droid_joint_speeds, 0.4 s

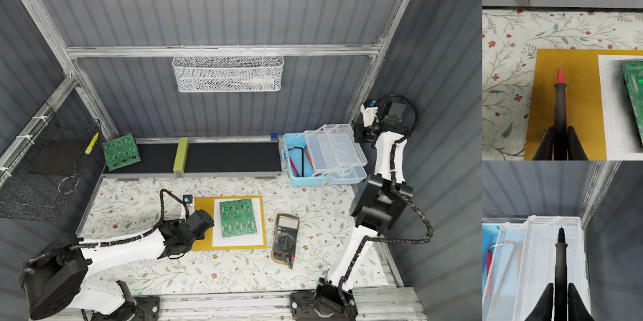R joints -28 124 122 -43 -19 -20, 540 -522 235, 74 -2 -68, 0 -100 2, 12. L joints -53 83 40 -19 -35 -46, 261 119 78, 68 4 -73, 4 -100 -3, 12. Camera -118 -56 891, 63 -1 -78, -3 -100 -1

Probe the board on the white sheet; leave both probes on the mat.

[0.00, 0.01, 0.01, 0.00, 0.00, 0.00, 1.00, -0.01, 0.01, 0.00, 0.01, -0.02, -0.01, 1.00]
